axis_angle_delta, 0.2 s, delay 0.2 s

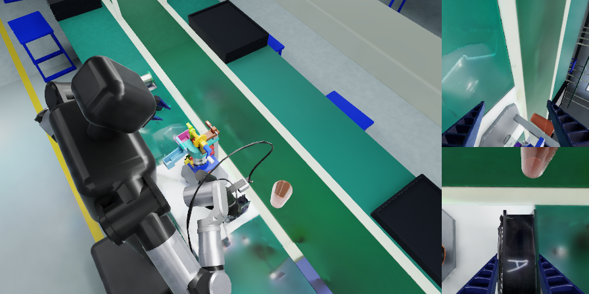R 302 -226 157, 49 0 -87, 2 -100 1, 43. L 288 356 129, 69 -36 -63, 63 -12 77, 75. Camera 26 -536 1228, 29 45 -84, 83 -55 0

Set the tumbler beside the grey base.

right position: 0.1 5.4 0.4; rotation: 0.36 -0.25 0.90 1.7; gripper: 2.4
left position: 0.0 1.6 -1.2; rotation: 0.93 -0.35 0.11 8.3; gripper: 7.5
